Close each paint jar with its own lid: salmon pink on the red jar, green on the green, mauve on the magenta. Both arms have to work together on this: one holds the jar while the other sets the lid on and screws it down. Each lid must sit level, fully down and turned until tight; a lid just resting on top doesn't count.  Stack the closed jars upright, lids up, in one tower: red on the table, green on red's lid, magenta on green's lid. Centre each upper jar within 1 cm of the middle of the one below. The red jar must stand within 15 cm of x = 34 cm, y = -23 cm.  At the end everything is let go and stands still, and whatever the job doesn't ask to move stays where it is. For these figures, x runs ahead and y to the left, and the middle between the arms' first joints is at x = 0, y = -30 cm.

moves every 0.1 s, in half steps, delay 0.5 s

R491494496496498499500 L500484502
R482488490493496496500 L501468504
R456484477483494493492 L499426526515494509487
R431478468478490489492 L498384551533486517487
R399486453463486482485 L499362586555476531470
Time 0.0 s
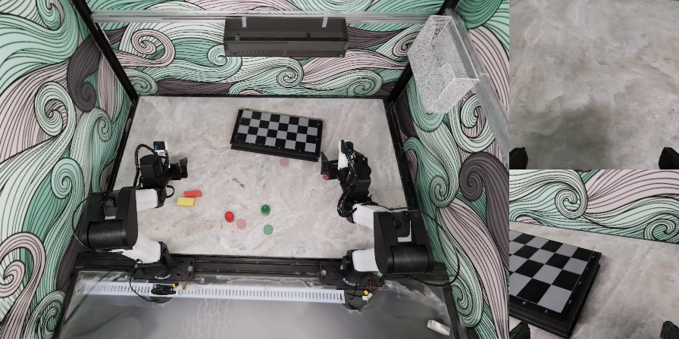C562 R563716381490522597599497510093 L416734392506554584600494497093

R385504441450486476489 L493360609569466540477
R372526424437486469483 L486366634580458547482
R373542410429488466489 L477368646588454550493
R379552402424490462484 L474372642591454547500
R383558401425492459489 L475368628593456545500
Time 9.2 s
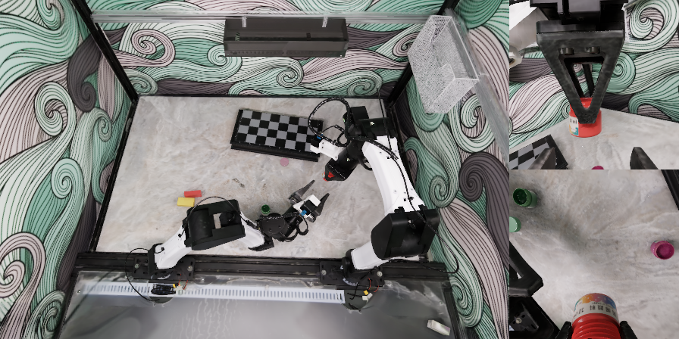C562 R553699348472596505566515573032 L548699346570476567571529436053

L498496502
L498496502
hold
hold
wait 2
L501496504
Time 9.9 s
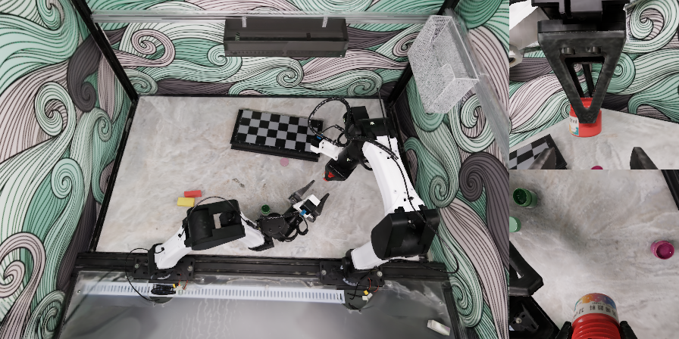C562 R553699348472596505566515573032 L548699346570476567571528436053

L504496509
L512496523503500496500
L521494537503500495500
L529496549503500495500
L533508549
L531520539500504502495
L531522529499504504495
L527520520
L521518516
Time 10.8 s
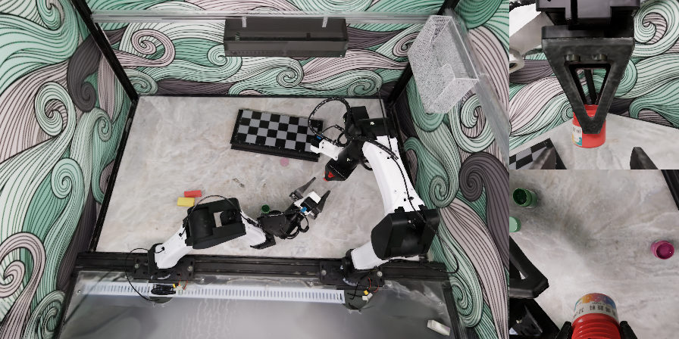C562 R553699348472596505566515573032 L549697349569474567572526436053

L516516511
L510516510
L508514510
L508512510
L508512510
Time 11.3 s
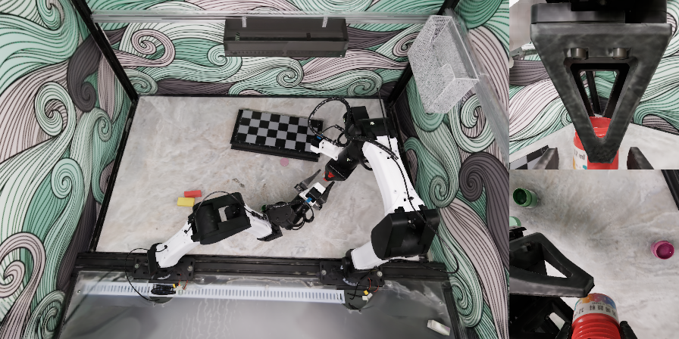C562 R553699348472596505566515573032 L553697355569473567573525436048

L508512510
L505512507
L504508503
hold
hold
hold
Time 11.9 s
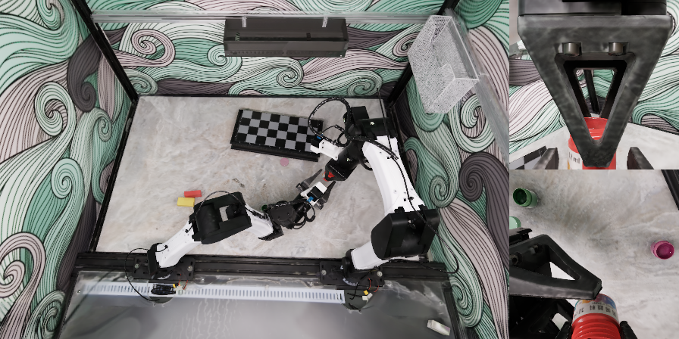C562 R553699348472596505566515573032 L554698356569473567572525436048

hold
hold
L500500500500500500460
L500500500500500500460
L500500498500500500469
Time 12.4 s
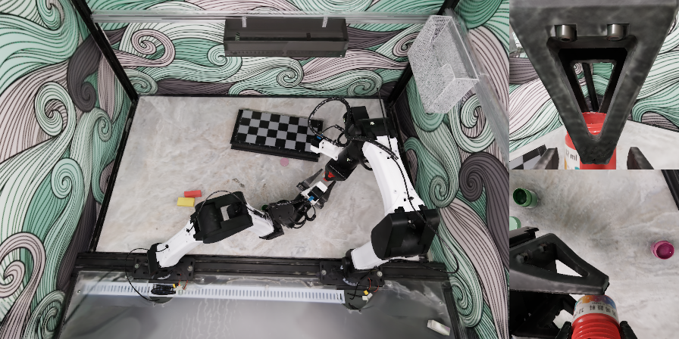C562 R553699348472596505566515573032 L555699357570474567572526435048

L500500498500500500469
L500500500500500500469
hold
hold
R500502500500500500521
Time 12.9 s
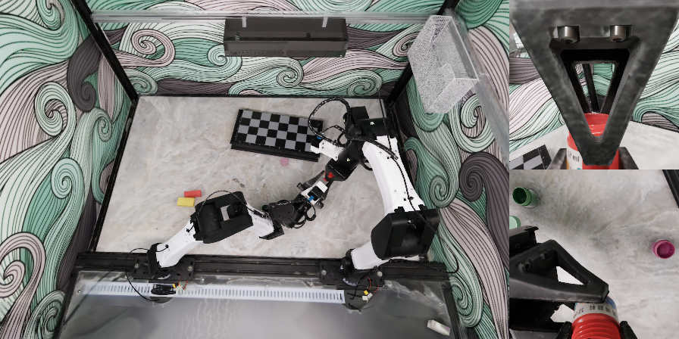C562 R553700348472596505566515573032 L555699357570474567572526436032

R500500500500500500521
R500500500500500500519
hold
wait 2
R500494500
R502488500
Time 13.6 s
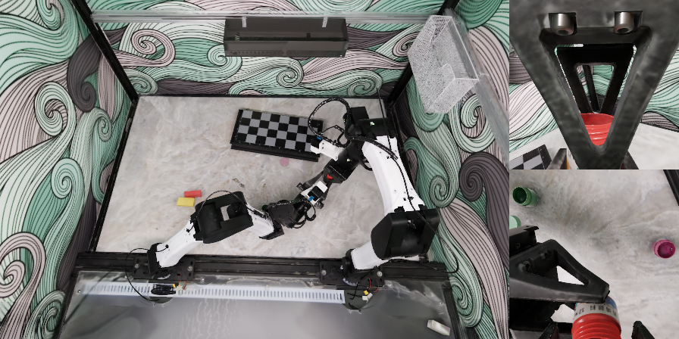C562 R553700348472596505566516573052 L555699357570474567572526435032

R506476501 L494500511500498500490
R508466502 L487498522500496498490
R508462502 L471498553500488498490
R507466497 L456500579500482500490
R505478495 L432498615500474498490
R503486496 L414498634500468498490
R501490496 L395498646500464498490
R500490500 L385498648500464498490
R486494497502498498500 L374496642500462498490
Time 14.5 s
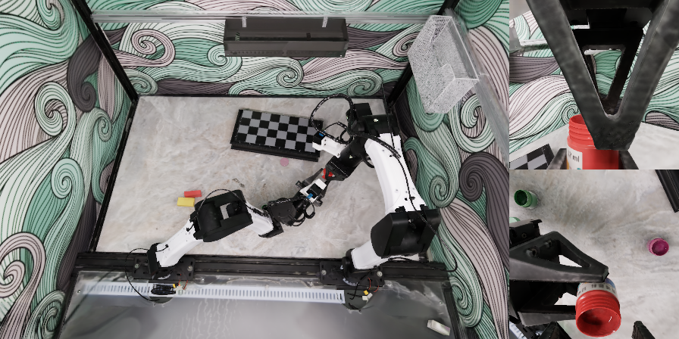C562 R554696349472596506567515572052 L553699361568474569573526437032

R473500493 L367496637500462498490
R436518481502498492500 L361496625502464498490
R406532469502498490500 L356496620502464498490
R376548459503500486500 L348496610502464500490
R363552461507504483500 L343494601502464498490
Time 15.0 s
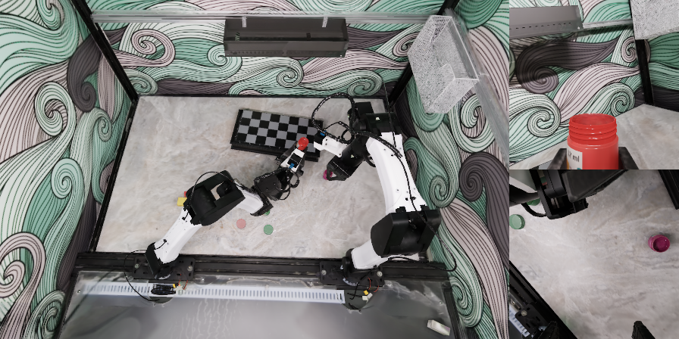C562 R555695348473596504567516572052 L533700390550474583586526456032

R354556465511508484500 L337494590502464498490
R351562468511512484500 L335494583502464500490
R352574475509516484500 L335494569502464500490
R352582477510516482500 L339494560502466500490
R350584476511516484500 L363492544502472500490
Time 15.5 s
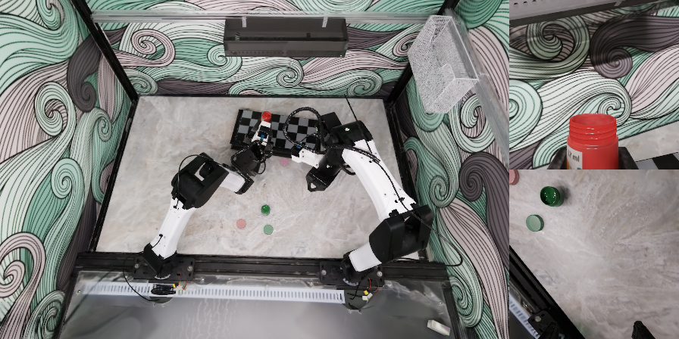C562 R538702340478597497562516577052 L501700417525474593595526481032

R345576479515514489500 L386492532502476500490
R358570486516512493500 L423492519502484500490
R376570488514512493500 L449492510502488500490
R417558498511510496500 L475492503502494500490
R448546504511508498500 L487492502
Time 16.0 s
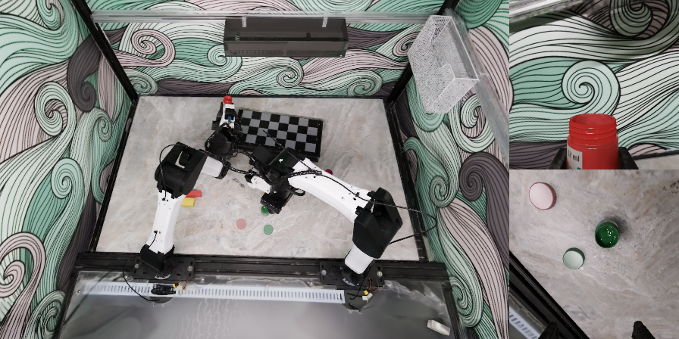C562 R508717328492600496560508580052 L465700434500475597596526506032

R476520509510508500500 L492492500
R484502511512504502500 L492492500
R485496511510504502500 L492492500
R488496510510502502500 L492492500
R488496508508502502500 L492492498
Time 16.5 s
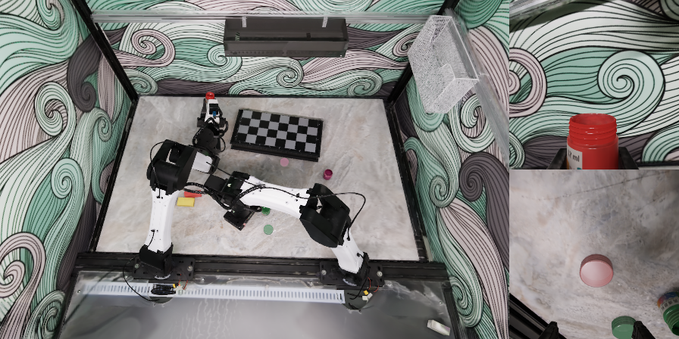C562 R484734322500600498562502579052 L451700438491475596595526515032

R488498508508500502500 L496492499
R489498506508500502500 L498492498
R493500503 L498492498
L498492498
L498492498
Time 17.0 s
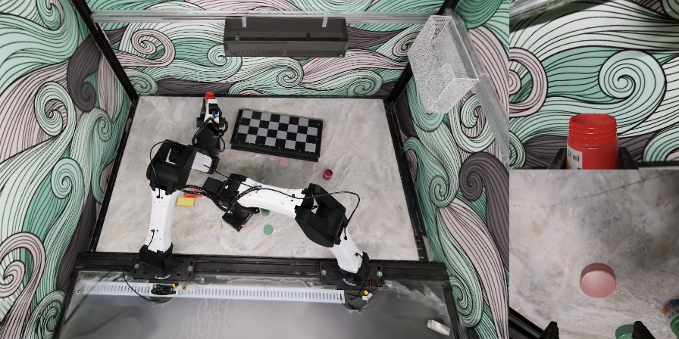C562 R483736323501600499564500577052 L451700438491475596595526516032

L498492498
L498494498
L498494498
L498494498
L498494498
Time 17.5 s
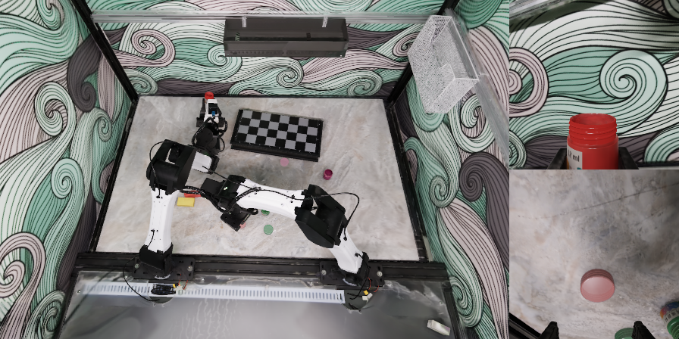C562 R482735324500600503564498577052 L451700438491475596595526516032

L498494500
L498496500
L500496500
L500496500
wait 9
R498508502
R498516502
R497536504
R497554504
R497554504
R493546505
R489526506501500504494
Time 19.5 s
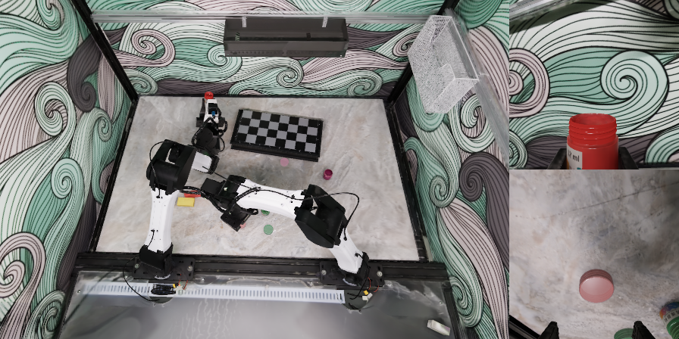C562 R482736324500600503564498577052 L450700438490474596595526517032

R488514508501500506494
R491506506
R495504503
R496502501
hold
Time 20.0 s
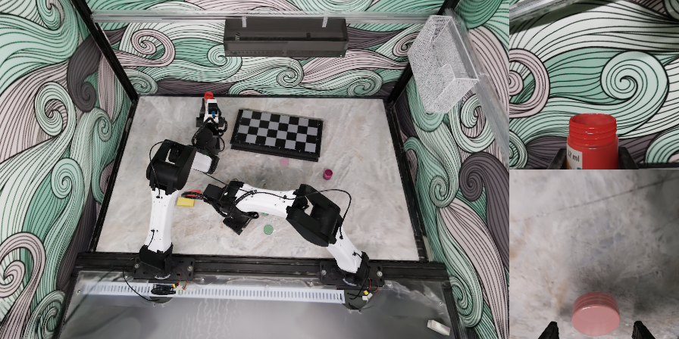C562 R483745323503600502564497577051 L450700438490474596595526517032

hold
hold
R500500500500498500460
R500500500500498500460
R500500500500498500467
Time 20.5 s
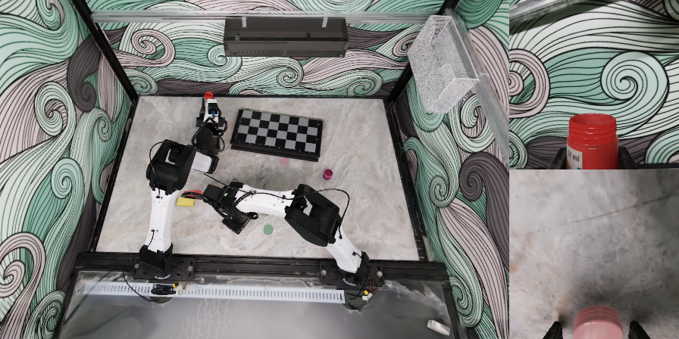C562 R482746324501600503564498577047 L450699438490474596595526517032

R500500500500500500467
R500500500500500500467
hold
hold
R500494500
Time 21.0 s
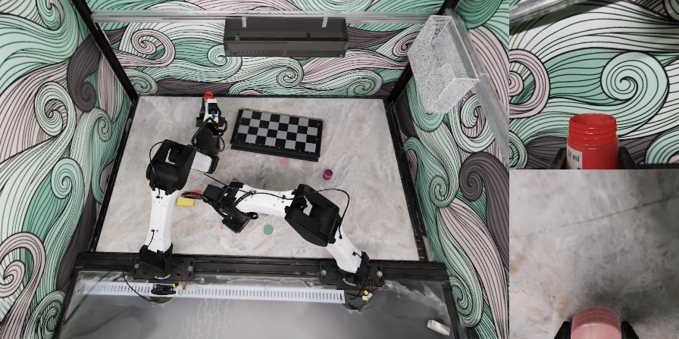C562 R481746324500600503564498577034 L450699438490474596595526517032

R500486500
R500466500
R498444502
R515400509504490503490 L513500496500502500490
R530362514507478505490 L524500493500504500490
R575338525512458511490 L554500484500510500490
R605326537518442514490 L584500476500518500490
R638342544520432512490 L626500462500526500490
R656368545521424508490 L649502448500532500490
R661396542520418504490 L664502433500536500490
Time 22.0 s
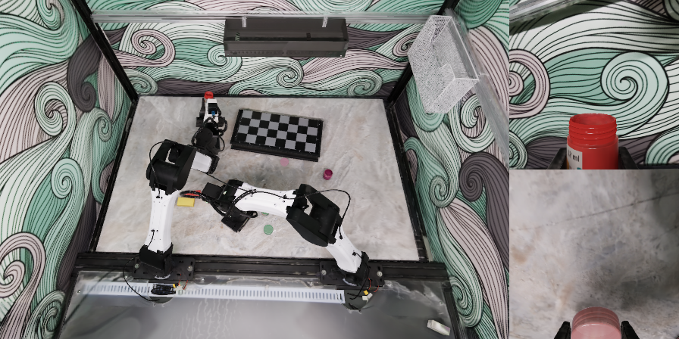C562 R482744324502600502563497578034 L450699438490474596595526517032

R661406540520414504490 L671502422500538500490
R660412538522410504490 L667502411500538500490
R657416531521406506490 L662502404500538500490
R646424523517406507490 L656502394500538500490
R633432516515408509490 L649504387500538500490
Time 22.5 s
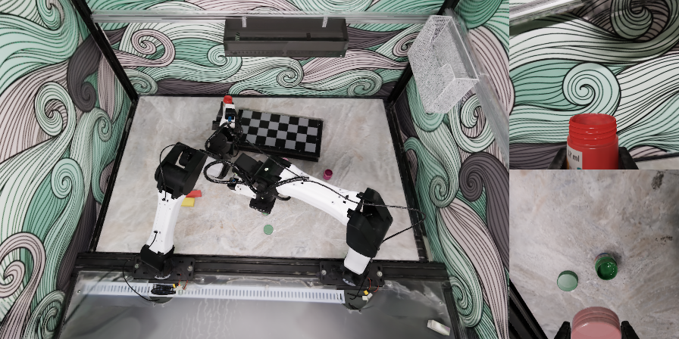C562 R505714332490599510534494594034 L472699431505474596597526502032

R604440510513416509490 L643504377500538500490
R580442506514422511490 L638504370500538500490
R548454495512436511490 L629504363500538500490
R526466491506450509490 L622504357500538500490
R505478487502466509490 L608504356500536500490
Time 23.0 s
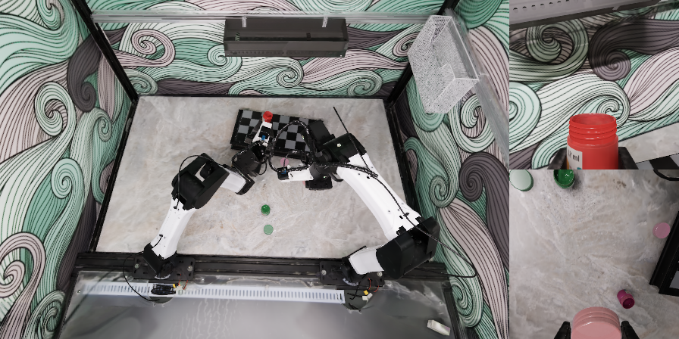C562 R542699345482597516493483598034 L509699411531474591594526476032

R494480487502478509490 L598504358500534500490
R490482488502488509490 L575504378500528500490
R492482488501494506490 L560504396500524500490
R492482490501498506490 L538504430500516500490
R494482491501500506490 L523504454498512500490
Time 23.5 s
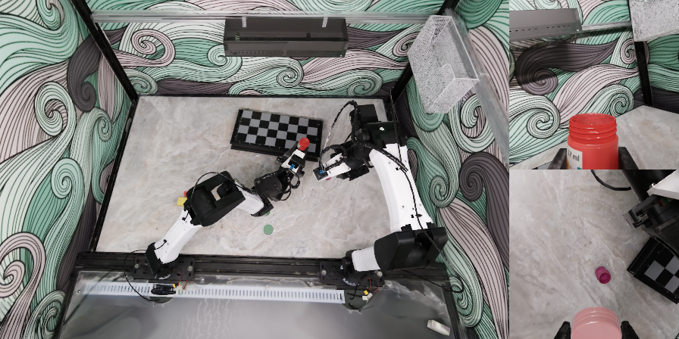C562 R559693350474596514461476589034 L538699383554474580584526452032

R493486493 L510504480
R497490493 L504504491
R499492496 L503504496
R500492498 L501504496
R500494498 L501504496
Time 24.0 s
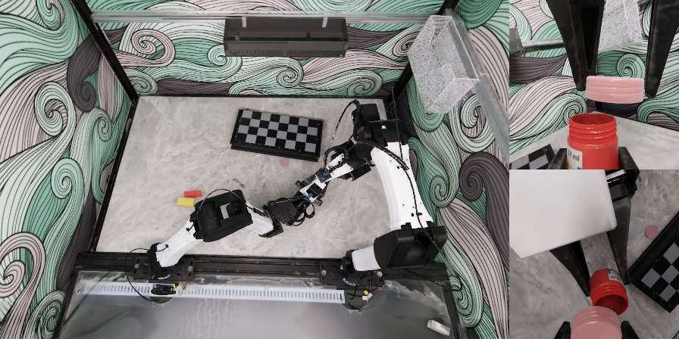C562 R559692349472595512455476586034 L554699358568474568573526437032

R500496498 L501504496
L500504498
L500504498
L500504498
L501504496
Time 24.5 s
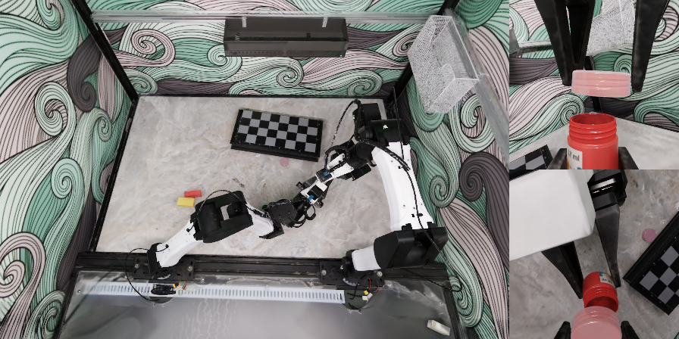C562 R558691348470595512456475586034 L554699357569473567572526436032

L500504498
L500504498
L500504498
R500506502 L500506500
R499508504496502499490 L500506500
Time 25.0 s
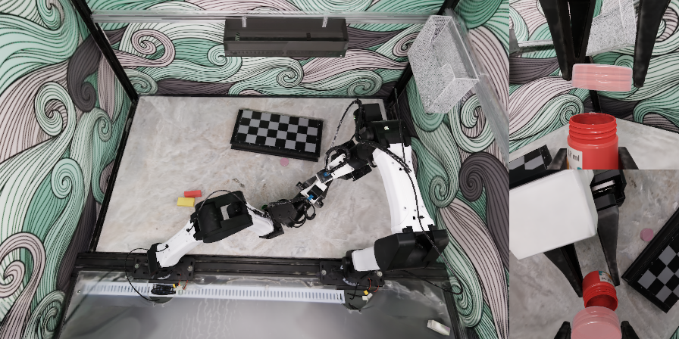C562 R558690348470594513456474586034 L554699357569473567572525436032

R498516508492504500490 L500504500
R498524512486508499490 L500504500
R497530514484512501490
R495530513482514500490
R496526511484514499490
R494524509486512499490
R495524507486510499490
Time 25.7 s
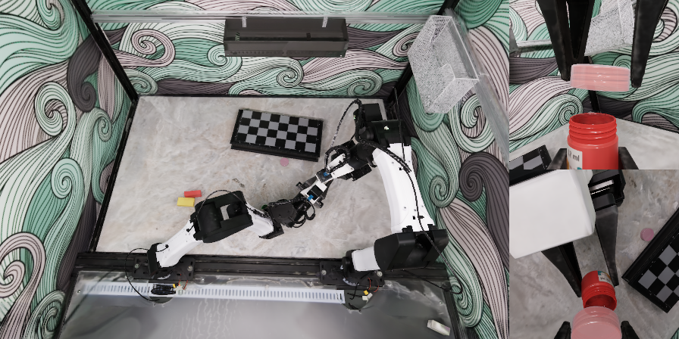C562 R558690348470594513456474586034 L555699357570474567572525435032

R493524505488506500490
R493524505488502500490
R491522502490500498490
R494518501492500498490 L498494500
R496514501494500499490 L498494500
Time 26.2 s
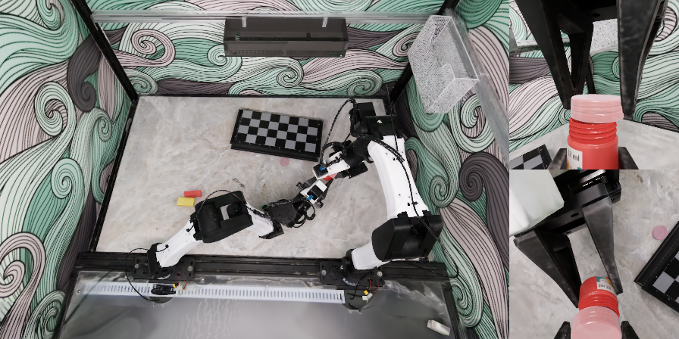C562 R558695350470595506464483592034 L555699357570474567572526435032

R496514501 L498494500
R496514501495498497490 L498494500
R496514501495498497490 L498494500
R498512502 L498496500
R500508500
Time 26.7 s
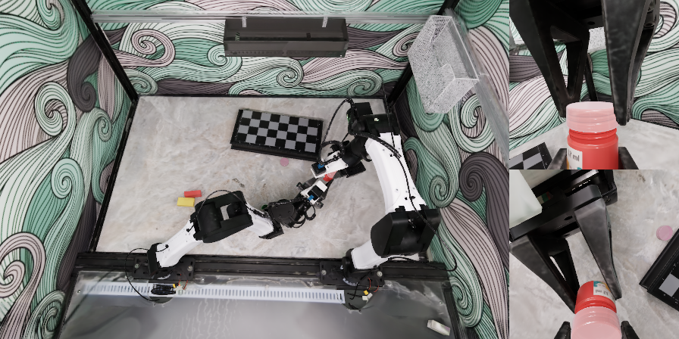C562 R557697350470595503466487593034 L555700357570475567571526435032

R502504500
R502504500
R502504500
R502504500
R502504500
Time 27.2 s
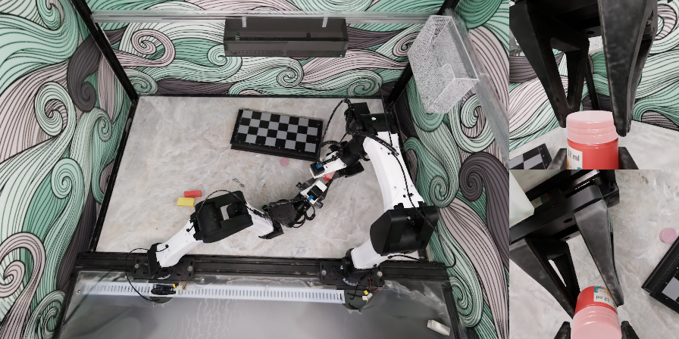C562 R556698350470595500465489593034 L555700357570474567572526435032

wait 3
R502502500498510500490
R502502500494518501490
R502500500488542500490 L500496500
R502500500484562501490 L500494500
R502498498475592501490 L500494500
R500498498469616502490 L500494500
R500498498461640500490 L500494500502500498507
R500498498457654502490 L500494500
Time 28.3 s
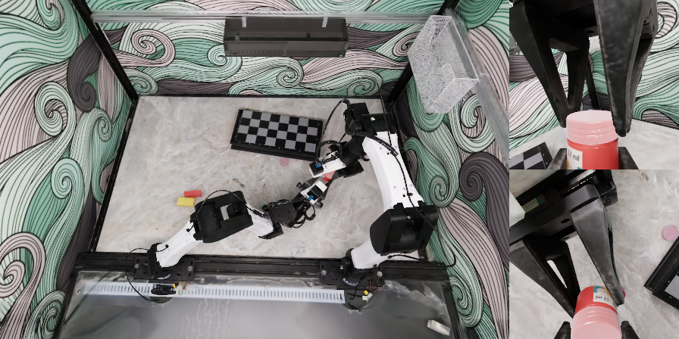C562 R556699350471596500470490595034 L555700357570475567572526435032

R500498498455664501490 L500492500
R500498498455668501490 L500492500
R500496498453672501490 L500492500
R500496498453674501490 L500492498
R500496498451678500490 L500492500
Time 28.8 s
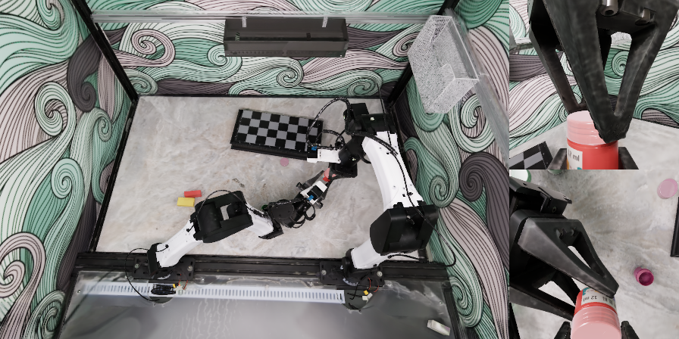C562 R555699349471596502520504598034 L555700357570475567572526435032

R500496498451680502490 L500494500
R500494498451684502490 L500494502
R500494500451686502490 L500496502
R500494500451690502490 L500496502
R500492500451694502490
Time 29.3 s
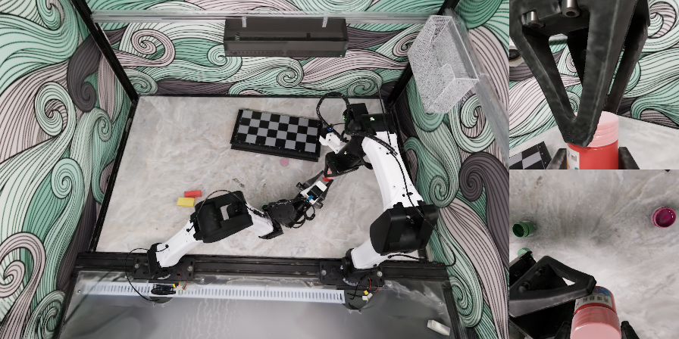C562 R552698349475597503594524526034 L555700357570475567571526435033

R502492500451690502490
R502492500453688503490
R502492500456672504490
R504490501461654502490
R504492499469624502490
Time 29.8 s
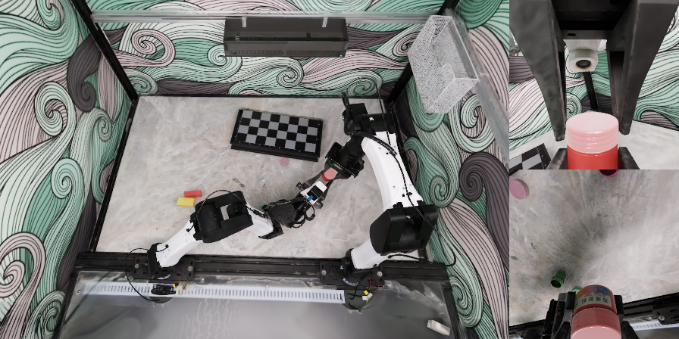C562 R550698352477597500573517434034 L555700357570474566571526435033

R505492495475596503490
R504492493481566502490
R504492491485544501490
R503492486489530502490
R505492487489524502490
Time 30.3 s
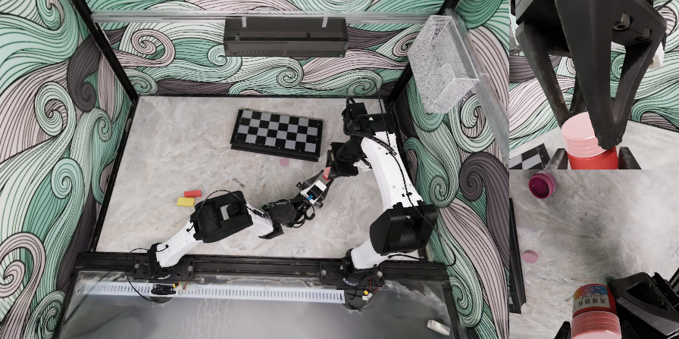C562 R551698356477597499496498400034 L555699357570474567572525435035

R505492485491518502490
R503492484491514502490
R501492484493510503490
R501492484494506501490
R499494484494504501490
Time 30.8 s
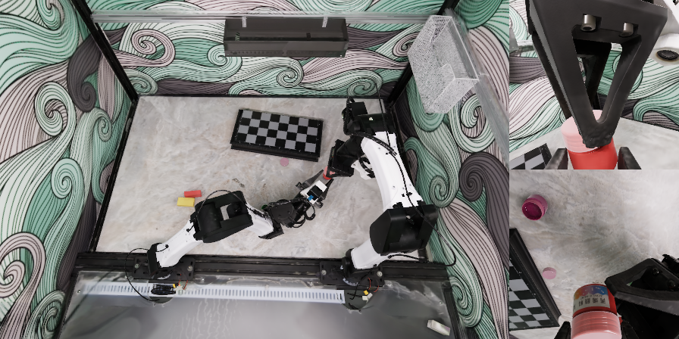C562 R552698357477597500469493405034 L554699357569474567572526436035

R499494485
R498496487 L500506500
R498498489 L500506500
R498500491 L500508502
R498500491 L499508504
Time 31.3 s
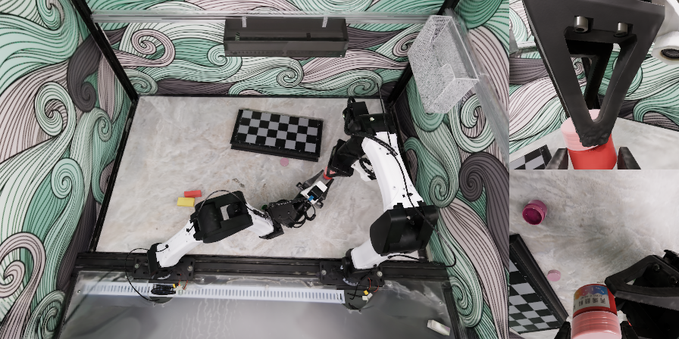C562 R553698357477597501462492408033 L555699357569474567572527436034

R497500493 L499508504
R497500493 L499508504
R497500493 L499508504
R497500493 L499508504
R497500493 L499508504
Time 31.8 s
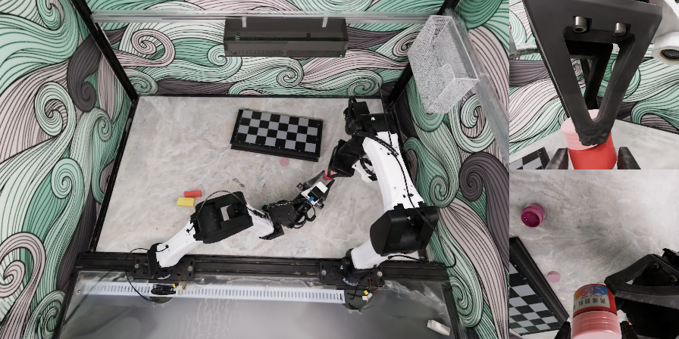C562 R553697357477597500461491409033 L555698356570473566571526435034

R497500493 L499508504
R497500493 L499508504
R497500493 L499508504
R497500493 L499508504
R497500493 L499508504
R499500494 L499508504498498502518
R499500496 L500508502498498502518
L499508504498498502512
R505498525513498496490 L497510504
R507500528515498495490 L497510504
R507500528515498495490 L497510504
R507500528515498497490 L493508496498498502482
R507500526513498496490 L488508489498500502482
R508500520511500496490 L475502473500500502504
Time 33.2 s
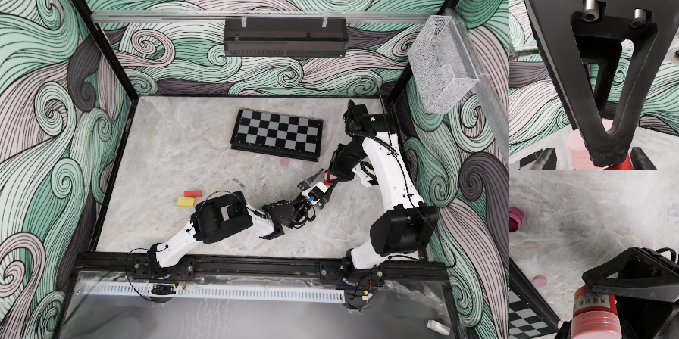C562 R552697352474596493461483410033 L555698356570472565571526434051

R511502515507500493490 L462498456500500502511
R512500513507500495490 L438490496500490500512
R505500507 L425472540501482496505
R499498504 L408464594503472495500
L391468635503464495500
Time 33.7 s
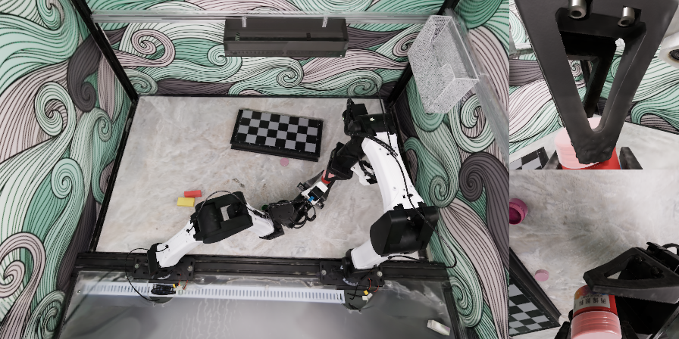C562 R551697354473596495462485409033 L555699356570473566572526435038

R485504503499496504490 L379478645505460497500
R476510506499494504490 L379486635504462499500
R449526512501484504490 L377488618504466501500
R425540518501476504490 L372488609504468501500
R391562527501464504490 L363488603504466501500
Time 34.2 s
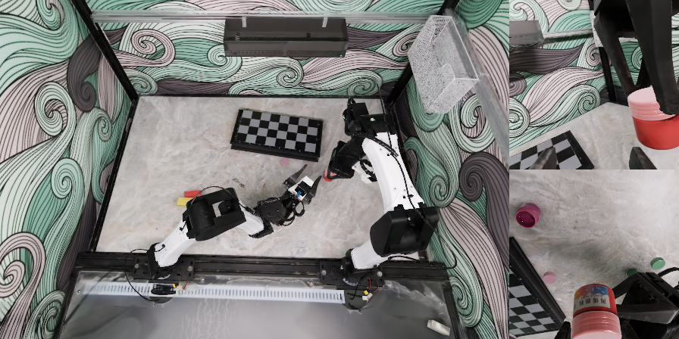C562 R553697355477597499462490408033 L544700362564477573577527442051

R372580540501458504490 L359484596504466501500
R354596546503452505490 L359482582504468501500
R345602551505448505490 L359482572504470501500
R349602552507448507490 L380482552504476501500
R353596554510448510490 L400484539504480503500
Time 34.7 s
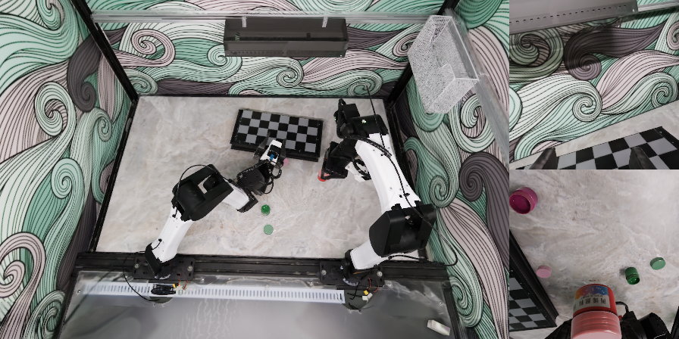C562 R546700356477597499470492405033 L511699398534477591592526472051

R376582549512454511490 L437484518504488503500
R395574538510460510490 L464484507504494503500
R426556524506470509490 L489484496
R448546516504478509490 L502486490
R467528510501486506490 L509486487504506501500
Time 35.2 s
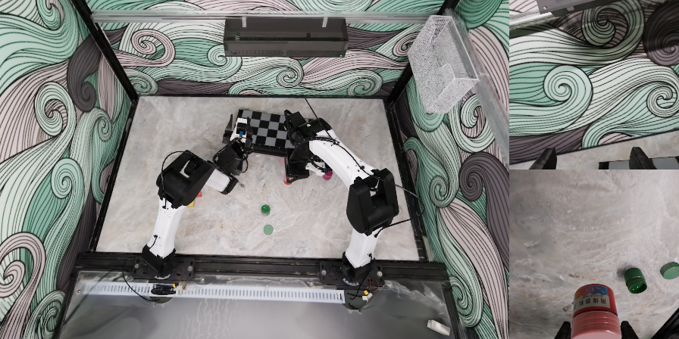C562 R522717362479597491500490400033 L481699417510477597596526497051

R475516505501490506490 L509486487504506501500
R478512500497494505490 L509486487504506501500
R478510498497496505490 L509486487502506500500
R480510496495496503490 L510486490504506501500
R480512496495496503490 L512488492504506501500
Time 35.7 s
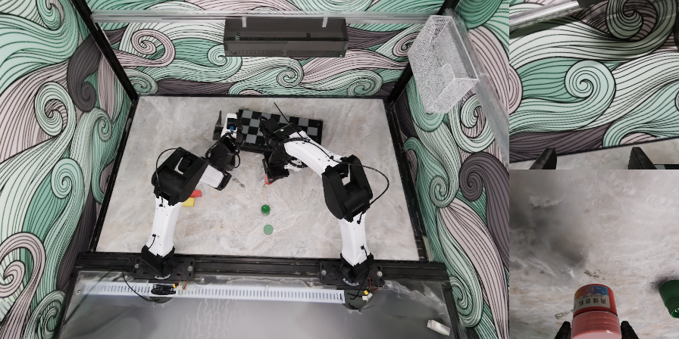C562 R505732368479597491524496403033 L470699421502477597596527505051

R482510496 L511496496
R489506496 L507502497
R495500497 L504502499
hold
hold
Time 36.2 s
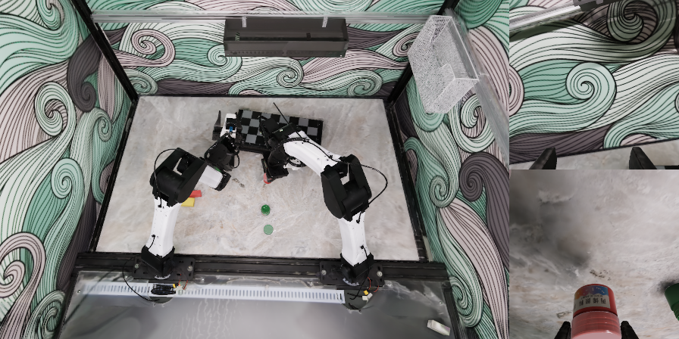C562 R504732369478597492526498403033 L470698420502476597596527505051

hold
R500504500
R500510500
R500522502502500500490
R500534502
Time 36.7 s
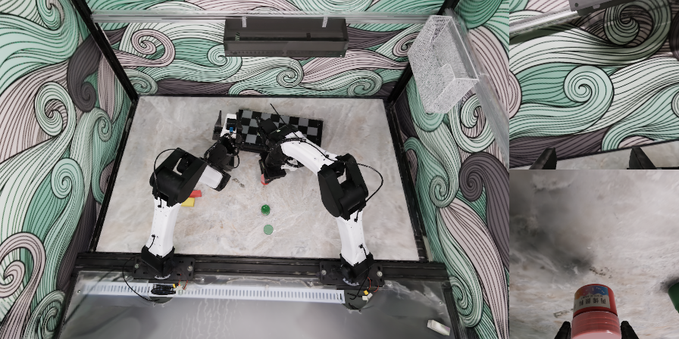C562 R502733368476597490527496404033 L471697420504475597596527503051

R502538498
R503538496
R503530496
R503522496
R505518495
R505516493
R506516491
R506516491
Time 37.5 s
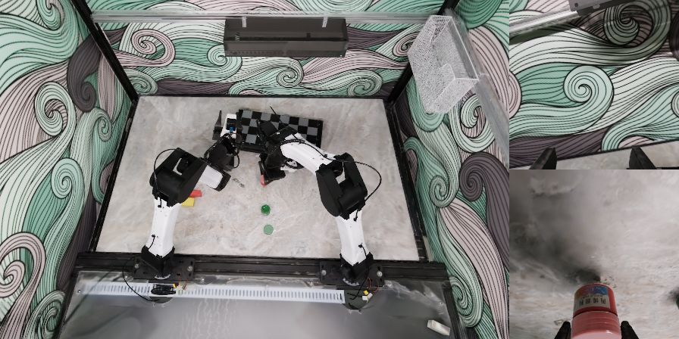C562 R501737369476597491527497404033 L471697420504475597596527503051

R505512493
R503508496
R502504498
hold
hold
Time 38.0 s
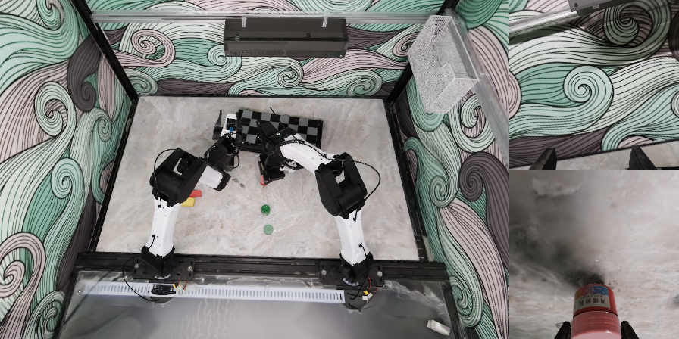C562 R501738369475597491527498404033 L471697420504475597596527503051

hold
hold
R502506500
R502514498498500498490
R502514498498500498520
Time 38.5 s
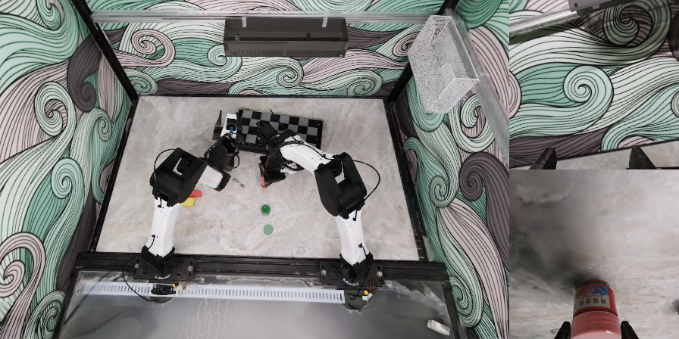C562 R502739368476597490527497404033 L471697420504475597596527503051

R502510500498500500520
R502508498498500500518
R502506498
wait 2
R502494500
R502488500
R502470500
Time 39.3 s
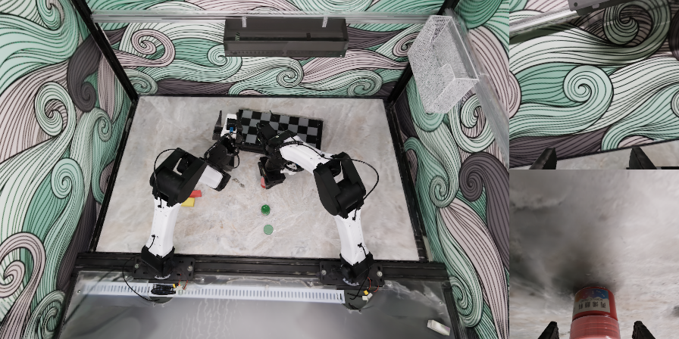C562 R502741368476597490527496404052 L471697420504475597596527503051

R502454500
R498422487505488495500
R499396475510474492500
R500402418518442481500
R503414370528414473500
R510452357529408469500
R517492375527414469500
R523518437524438474500
